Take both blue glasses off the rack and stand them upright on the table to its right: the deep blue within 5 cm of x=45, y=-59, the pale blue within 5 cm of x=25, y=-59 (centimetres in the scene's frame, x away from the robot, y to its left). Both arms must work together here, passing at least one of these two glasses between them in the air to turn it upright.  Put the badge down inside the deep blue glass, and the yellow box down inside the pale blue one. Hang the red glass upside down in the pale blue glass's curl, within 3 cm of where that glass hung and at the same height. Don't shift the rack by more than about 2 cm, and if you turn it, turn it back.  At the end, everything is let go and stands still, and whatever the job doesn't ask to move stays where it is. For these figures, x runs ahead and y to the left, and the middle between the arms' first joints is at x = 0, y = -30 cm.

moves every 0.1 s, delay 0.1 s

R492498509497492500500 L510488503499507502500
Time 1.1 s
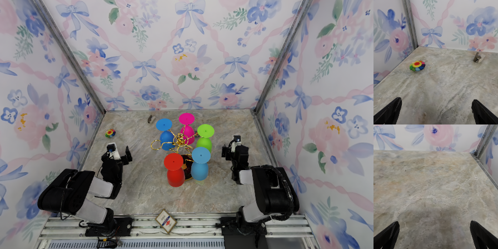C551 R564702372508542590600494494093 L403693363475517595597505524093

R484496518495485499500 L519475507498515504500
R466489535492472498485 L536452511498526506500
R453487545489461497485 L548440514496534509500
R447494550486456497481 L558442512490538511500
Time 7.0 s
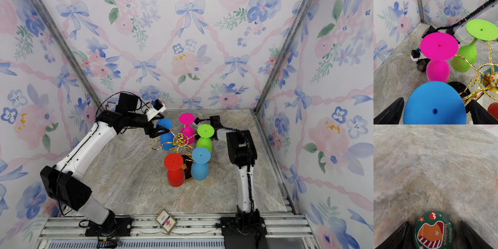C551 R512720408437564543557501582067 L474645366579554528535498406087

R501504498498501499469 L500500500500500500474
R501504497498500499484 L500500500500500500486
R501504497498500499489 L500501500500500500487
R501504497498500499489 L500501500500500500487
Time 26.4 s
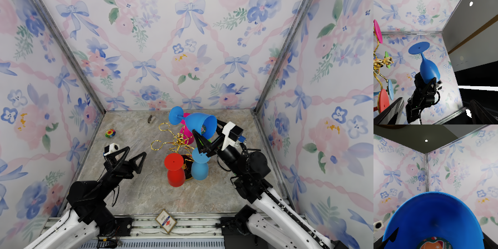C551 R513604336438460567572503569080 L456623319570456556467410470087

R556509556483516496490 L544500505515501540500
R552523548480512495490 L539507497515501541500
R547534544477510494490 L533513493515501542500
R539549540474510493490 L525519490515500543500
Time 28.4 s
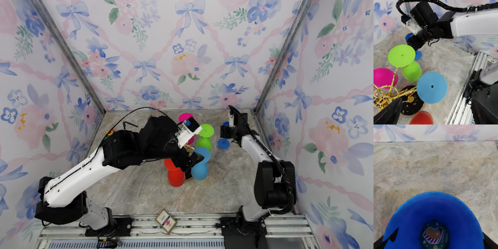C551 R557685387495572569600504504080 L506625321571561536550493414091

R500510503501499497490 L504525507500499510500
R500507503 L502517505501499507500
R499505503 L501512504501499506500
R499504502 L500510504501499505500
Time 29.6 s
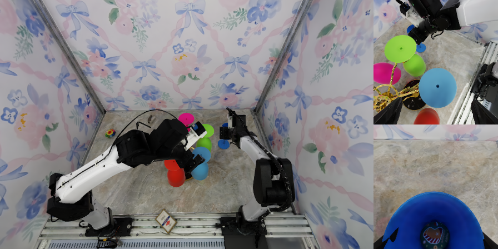C551 R557688388496572570600501505080 L507632323564568537551499414091

R501502499
R501502499
hold
hold
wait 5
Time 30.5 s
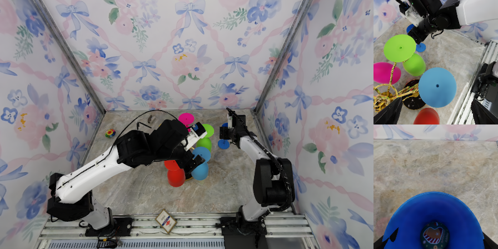C551 R557688388496572570600501505080 L507633323563568537551499414091

hold
hold
R500501499500500501514 L507508503498500502500
R499501499500500501513 L514516506497500505500
R499494493500500500510 L519524508497499507500
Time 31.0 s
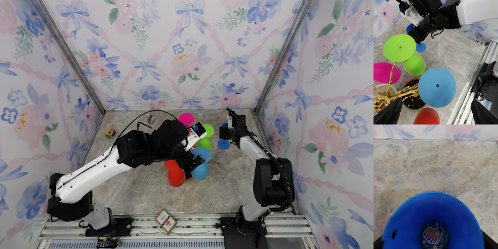C551 R557688388496572569600501505087 L507634323563569536551499414091

R499484488 L520528509496499507500
R500474482 L514525508497499506494
R501465478 L511518507498499504494
R501456474 L507507505
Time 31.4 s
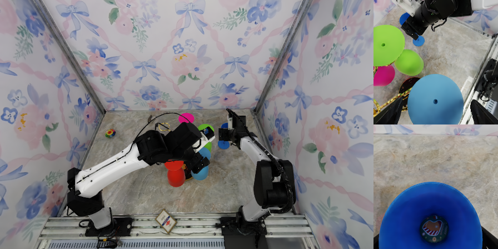C551 R557687385496573568600501505092 L513644325556576533551500414088

R502455470 L505501504
R502461472 L503497504
R502465477 L503497503
R501474486 L503497503
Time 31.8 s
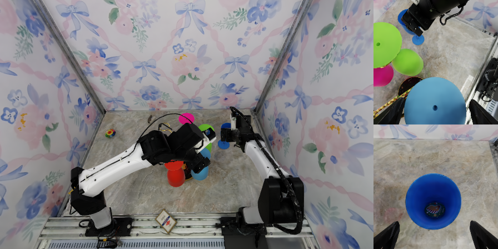C551 R557678377496573569600501505092 L514645326555576533551500414086

R500479493 L503498503
R500481498 L502499503
R500480500504500501500 L500500502
R501479501505500501500
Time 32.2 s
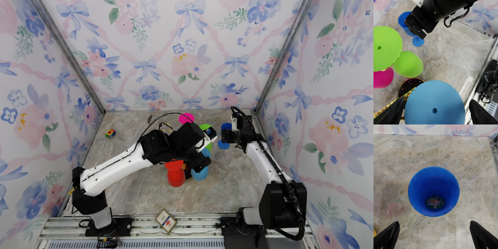C551 R557677374496575566600501505092 L515644326556576533551500414086

R500479502505500501500
R500481502505500500500
R500486501504500500500
R500494500
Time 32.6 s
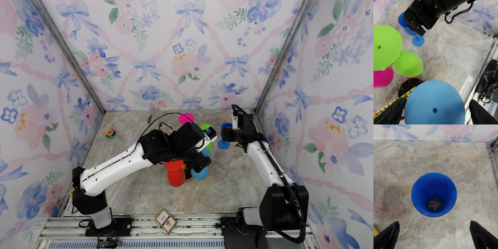C551 R557672374496572569600501505092 L515644326556576533551500414086

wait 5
R500502500
hold
hold
hold
hold
L500500500500500500475
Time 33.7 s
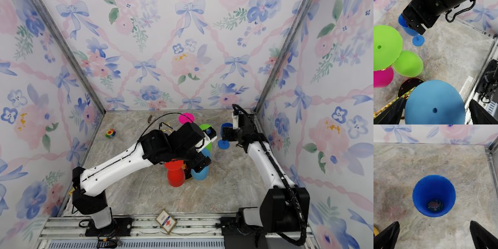C551 R557671374496571570600501505092 L514644326556576533551500414086

L500500500500500500475
L500500500500500500486
L501500500500500500488
L501500500500500500488
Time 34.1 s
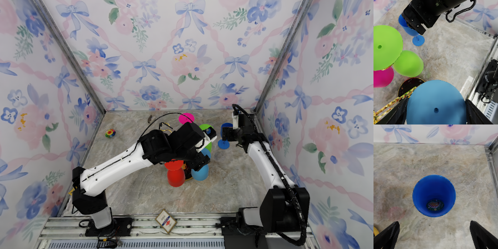C551 R557671374496571570600501505092 L514644326556576533552500414073

L501500500500500500488
L498496502
L496491504499500499490
L494490507498499498490
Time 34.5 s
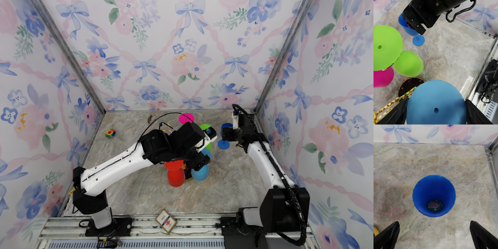C551 R557671374496571570600501505092 L514644326555576533552500414073

L492491509497499497490
L489496511496499497490
L489498509496500496490
L488496507496500495490
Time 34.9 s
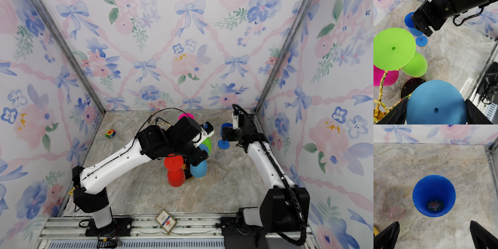C551 R557671374496571570600501505092 L512643330555576534554498416073

L487494504496500494490
L485489503496500492490
L483489504496500492490
L483488505497499492490
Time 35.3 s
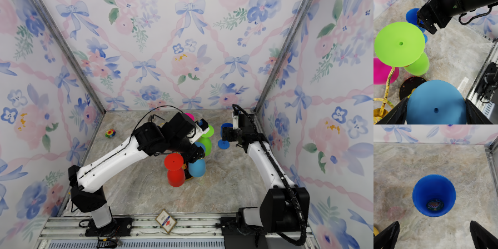C551 R557671374496572570600501505092 L509644333558576530555491417073

L483487507497498492490
L489488506499498493490
L494488503500499494490
L499487498501501494490
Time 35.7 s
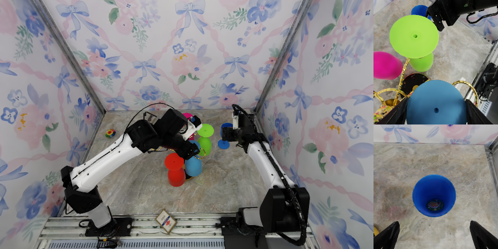C551 R557671374496571570600501505092 L504644335558576529557487419073

L500487497502501494490
L500487497502501494490
L500487497502501494490
L500487498502501495490
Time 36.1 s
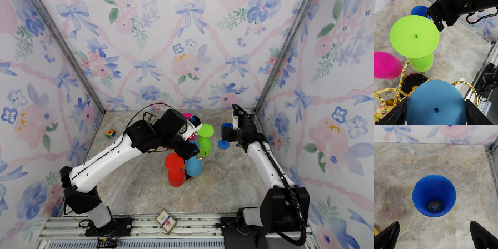C551 R557671374496571570600501505092 L504643335559575529557486419073

L500491499501501496490
L500497500
L500502500
L500504500
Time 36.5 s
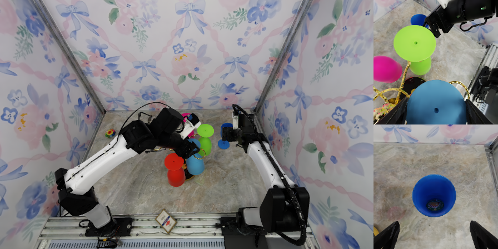C551 R557671374496572570600501505092 L504640335563572529555485418073

L500503500
L499503500
hold
hold
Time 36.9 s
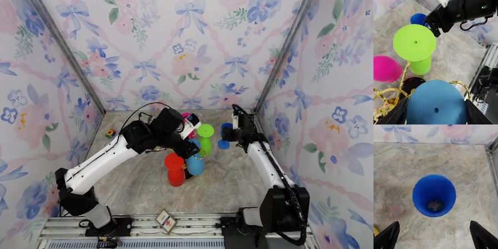C551 R557671374496572570600501505092 L504640335563572529555485418073

hold
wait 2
L496497498501499499490
L493495496502499497490
L490493493504499494490
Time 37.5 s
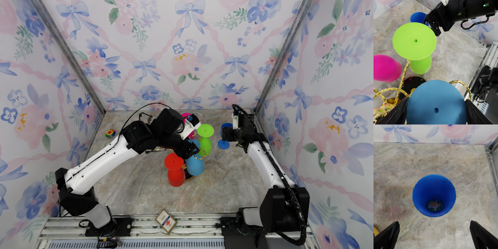C551 R557671374496572570600501505092 L504641334563572529555485418073

L490489492506498490490
L492486488508498487490
L497484486509497485490
L505484484508497488490
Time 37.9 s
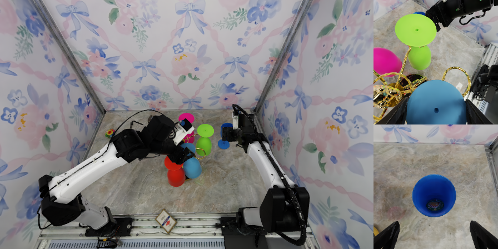C551 R557671374496572570600501505092 L499642330567567532555484418073

L513485481507498491490
L521487481505498496490
L523492482503498500490
L528494483501497501490
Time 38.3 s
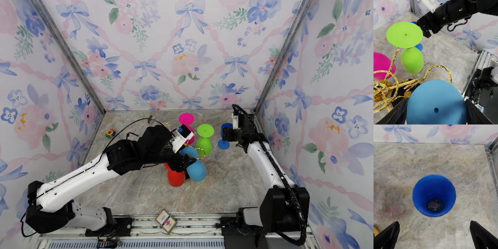C551 R557671374496572570600501505092 L501639323572560535553484417073

L534495486501496502490
L536498485500497502490
L535499484500498502490
L522491483498499495490
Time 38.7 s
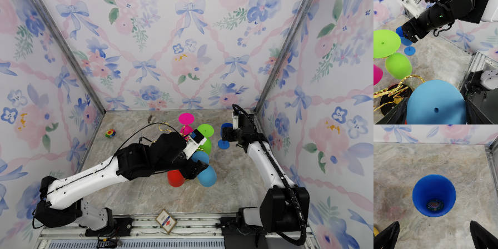C551 R557671374496572570600501505092 L512636316573560534552484416073

L511481482497499487490
L495470483494498479490
L484460482492498472490
R500490490504499502500 L476449484490498466490
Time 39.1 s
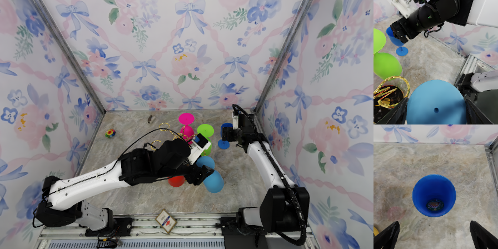C551 R557671374496572570600501505092 L514635311577555532551476417073

R499481480509498504500 L474444487488498462490
R495466464520492511500 L474446491486499460490
R489449455531485518500 L474450497484500460490
R478439451539479522500 L471453501482501459490
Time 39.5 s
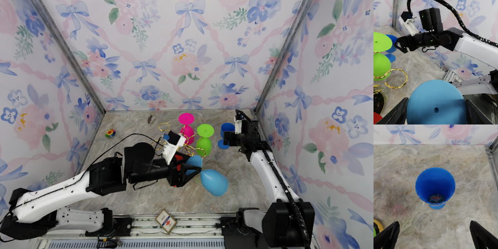C551 R558669366491565575600506507092 L503623307591530530542451423073

R465433452544474523500 L468452502481502458490
R453430457544469523500 L459458502481502456490
R449428460542467524500 L453462501482501454490
R447425469540465523500 L449475501482501455490
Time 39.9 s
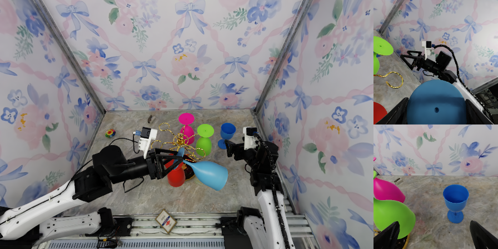C551 R551653350464525590593518532092 L490617310595500531521425437073

R447428474536465521500 L449482503481501456490
R446434469533467517500 L454493509478501460490
R444439459531469514500 L458502514475502463490
R449450446529474512500 L466508518474503468490
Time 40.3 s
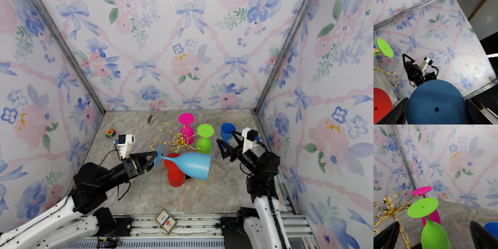C551 R535638344436488576573520565092 L473619313587472540492411455073

R456458439526479511500 L473513521472503472490
R465466431523483512500 L482509516477504479490
R474470428521486514500 L487503511482504483490
R483476439515489514500 L493495504490504488490
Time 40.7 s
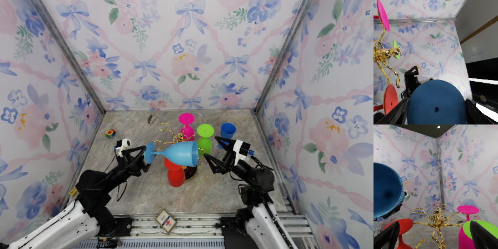C551 R518628323420464548549506587092 L465627320579465550472406479073

R488483455509492512500 L497494500495503492490
R488485481502496507500 L499494499498502495490
R485484496498498503500 L500496499500501497490
R484485509495499500500 L500498500
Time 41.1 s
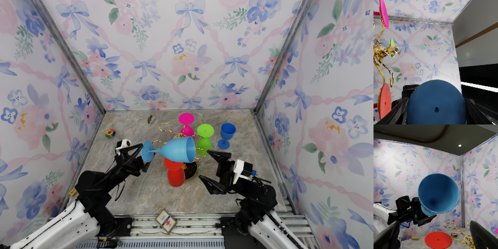C551 R511622306418451528533500594092 L464626321577462551464408486073

R484482513495500499500
R491485509497500500500
R497489504
R502491501 L502501501
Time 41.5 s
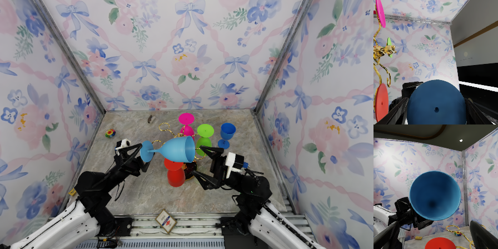C551 R506620309416454529531503595092 L463625321577460550462408485073

R503490500 L502501501
R503490500
R503490500
R502492500
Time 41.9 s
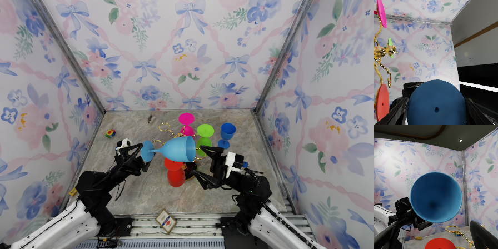C551 R506619309416454529531503595092 L464625321577461550463408486073

R502495500
hold
hold
hold
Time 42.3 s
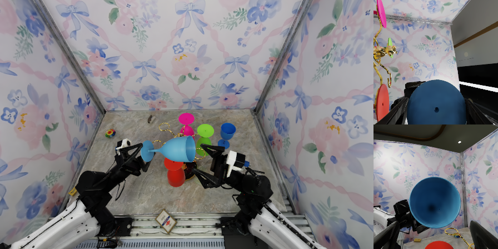C551 R506618310417453530532504595092 L464625321577461550463408486073

hold
hold
R493496502499499499500
R485492505498498498500
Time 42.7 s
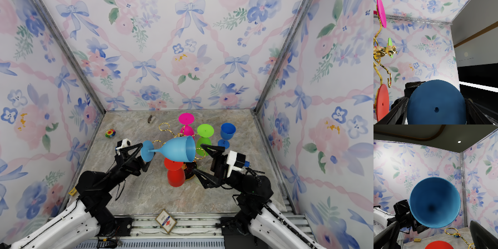C551 R506618310417453530532504595092 L464625321577461550463408486073

R479490509497496497500
R475493513496497496500
R477497513496497496500
R479497509497497496500
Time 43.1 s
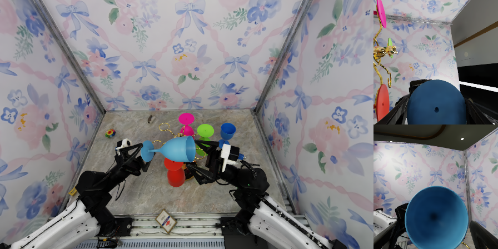C551 R500613311415455527527506596092 L464625321577461550463408485073

R483496507499497497500
R483495505499497498500
R488498503
R493501502
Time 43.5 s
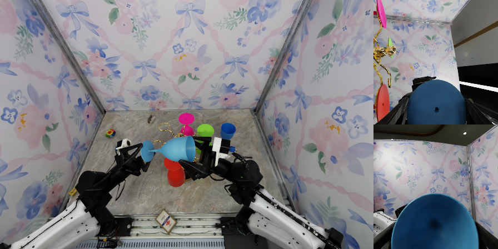C551 R495611313413458525524508597092 L464625321577461550463408485073

R498502502
R499502501
R499502501
R499502501
R499502501
R499502501
R499502501
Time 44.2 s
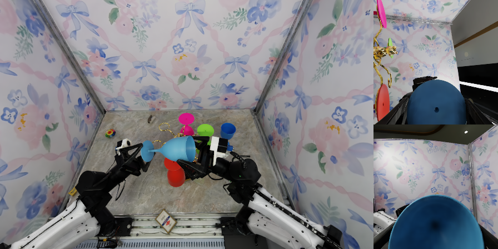C551 R494611313412459525523508597092 L464625321577461550463408485073

hold
hold
hold
R500500500501500500476
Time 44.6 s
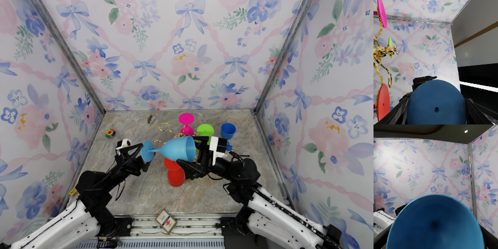C551 R493611314412459525524508597092 L464625321577461550463408486073

R500500500501500500476
R500501499500500500487
R500501499500499500489
R500501499500499500489
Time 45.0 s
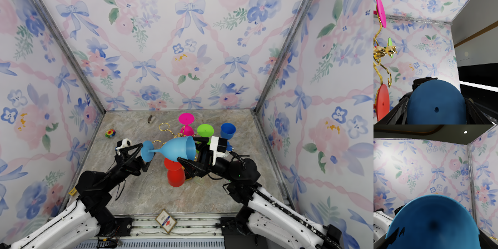C551 R494611314413459525524508597080 L464625321577461550463408485073

R500501499500499500489
R499501498
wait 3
L499500500499500500515
L499500500499500500515
L499501500499500500511
L500503500
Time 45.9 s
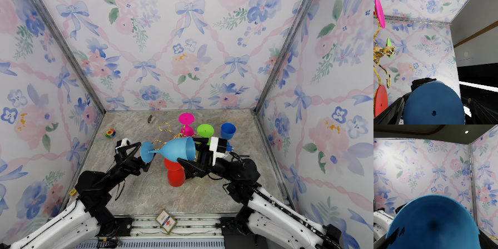C551 R493611314412459524523507597080 L464624321577460550463408485087

L501504500
L501504500
R511496498 L492507495
R521492496 L483512489
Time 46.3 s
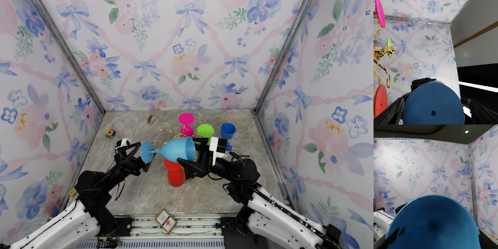C551 R493611313412459524523507597080 L464625321577461551463408486087

R536487503501506500490 L478520489499499501500
R548481508503511500490 L477526492498497501500
R557480520500517496490 L481536513489493503500
R561477527497519493490 L484548533480489506500
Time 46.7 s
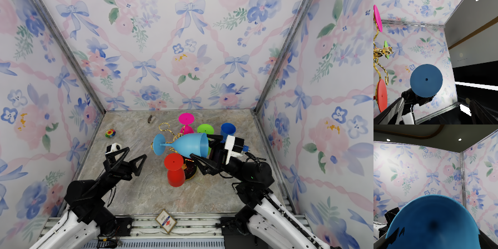C551 R507607316416456532534503594080 L455625317573456553460410481087

R565480532490522489490 L480554550470484507500
R565486528485522488490 L477558557464481507500
R565499524480523487490 L469562558458478507494
R565510525476525488490 L461560556456475506494
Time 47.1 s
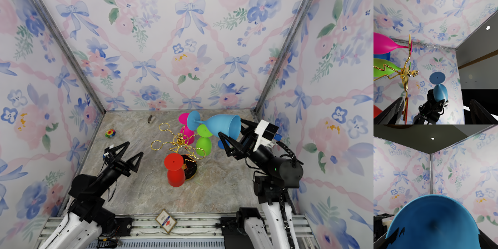C551 R532598328430464561566500575080 L447638331563477574467405499086

R560530528474525490490 L450558542456473505491
R556544530475525491490 L444561530455472505494
R543567526474523490490 L437563511454471505492
R534579522473523489490 L434564497452470505495
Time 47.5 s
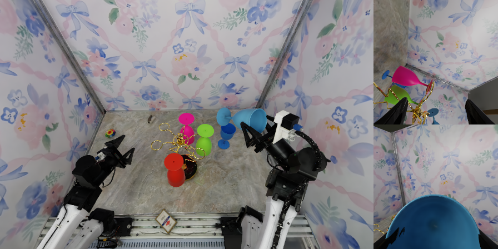C551 R553603337450486586586504551080 L432651345538515591467410528075

R523585513472521489490 L431563484451470506492
R517589507471520489490 L430563475451470506494
R510596501468518489490 L429562468450470506492
R507597498466517489490 L429560463450471506495
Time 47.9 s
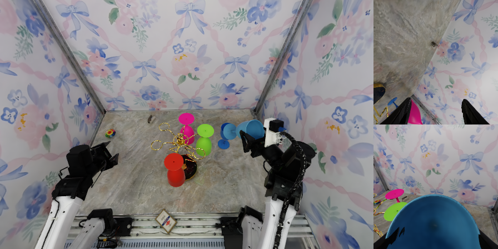C551 R558627342466513593594507533080 L409664344506554584457426551066

R505593496466516489490 L429553459450472506495
R505587495467516489490 L430548456451473505500
R505582494468516488490 L430541453451472504500
R505580494469516488490 L431536450452472503500
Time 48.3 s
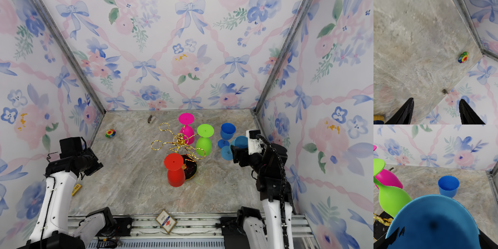C551 R555654341477546586597507522080 L385678336482586547438453563060

R508569495474514490490 L432532447453472503500
R512557495480512492490 L434528445453472503500
R513542496489510494490 L444529447456476501500
R509533498496507496490 L454529450459479500500
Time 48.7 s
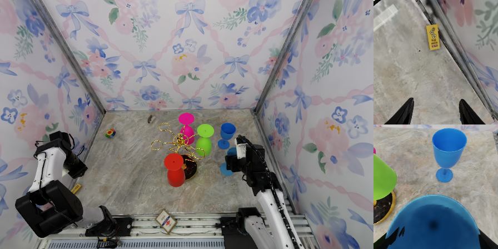C551 R555677340489569571599503513080 L362688327473596500420478556060

R505523500500504498490 L472532457466486498500
R503513503502502499490 L485532465471491496500
R502504505504502500490 L495528473480495496500
R501503504503501500490 L500524478486497497500
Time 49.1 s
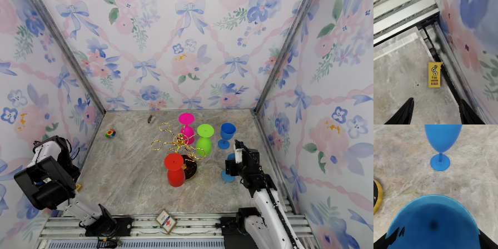C551 R556687339493573568600501509080 L351699319477592469412494547060

R501503502 L502515482491498498500
R501503500 L504511482491499498500
R501501499 L505508483491499497500
R501501499 L505508482491499497500
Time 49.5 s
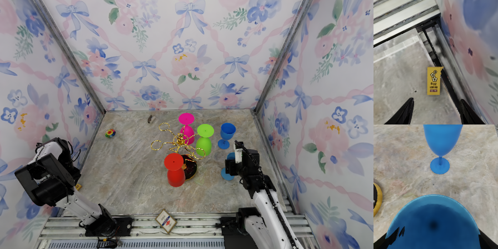C551 R556687340493571570600501509080 L350702318477591467411494546060

R501501499 L506508482491499496500
R501501499 L506508482491500496500
R501501499 L506507484492500496500
R501501499 L506503488494500497500
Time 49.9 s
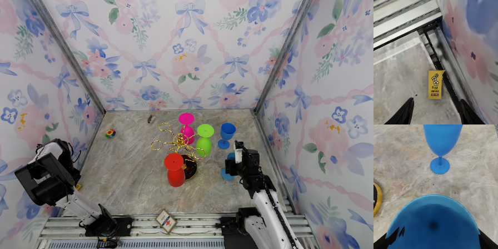C551 R556687340493571570600501509080 L350703316478590463411496545060

L504500493496500498500
L503499496
L502500498
hold
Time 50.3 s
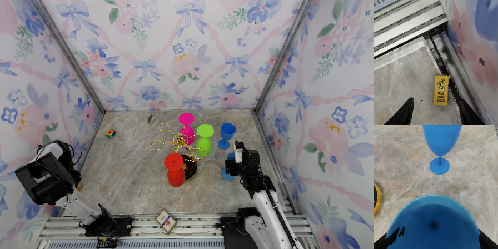C551 R556687340493571570600501509080 L351704314480589460411500545060

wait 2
R500502499 L501506509504501498500
R500503499 L501511517507501497500
R500504499 L501520522509502496500
R500505499 L501526525511502495500
